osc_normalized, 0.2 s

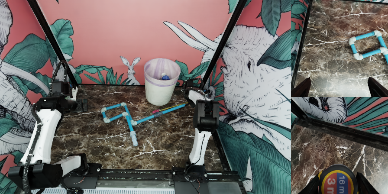R 475 -408 100, 33 -55 -77, -92 -38 -13, 54. L 263 342 268, 56 8 -83, 14 -99 0, 92. Camera -175 -42 882, 65 1 -76, 4 -100 2

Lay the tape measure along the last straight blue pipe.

[0.068, -0.042, -0.181, -0.017, 0.064, 0.021, 0.17, 0.000, 0.000, 0.000, 0.000, 0.000, 0.000, -1.00]
